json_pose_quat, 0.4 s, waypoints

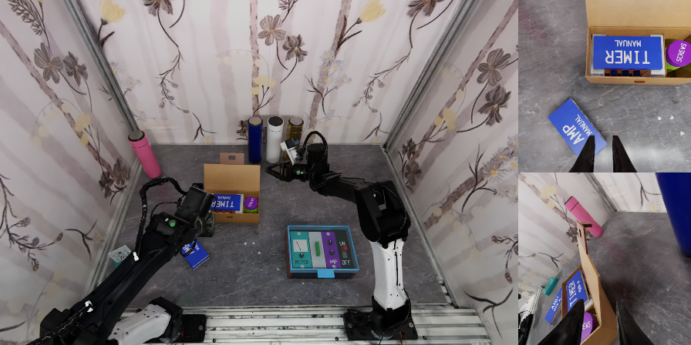R 488 3 145, 28 93 -24, 69 -37 -63, 33. L 263 223 162, 54 -1 -84, -2 -100 0, 18. Camera -116 62 882, 62 -2 -78, -1 -100 1
{"right": {"position": [0.488, 0.003, 0.145], "rotation": [0.514, -0.756, -0.224, -0.338], "gripper": 0.033}, "left": {"position": [0.263, 0.223, 0.162], "rotation": [0.000, 0.959, -0.009, 0.284], "gripper": 0.018}}

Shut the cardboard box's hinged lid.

{"right": {"position": [0.489, 0.003, 0.148], "rotation": [0.517, -0.751, -0.227, -0.342], "gripper": 0.032}, "left": {"position": [0.263, 0.223, 0.163], "rotation": [0.000, 0.958, -0.010, 0.285], "gripper": 0.016}}
